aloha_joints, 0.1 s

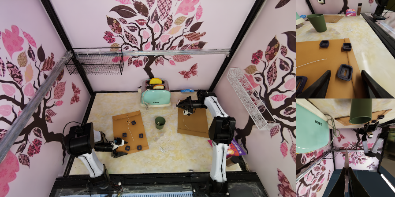R joints 1 137 124 -76 -80 92, 463 -129 212, -2 98 -17, -100 -1 2, 9. L joints 21 107 32 -37 64 115, 205 222 23, 16 -90 -41, -99 -17 -2, 71. Camera -85 39 907, 65 5 -76, 8 -100 0
[0.359, 1.869, 0.560, -0.650, 1.125, 2.006, 0.77, 0.022, 2.395, 2.166, -1.335, -1.403, 1.599, 0.10]

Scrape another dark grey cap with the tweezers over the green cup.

[0.363, 1.874, 0.564, -0.664, 1.126, 2.004, 0.78, 0.022, 2.395, 2.166, -1.335, -1.403, 1.599, 0.00]
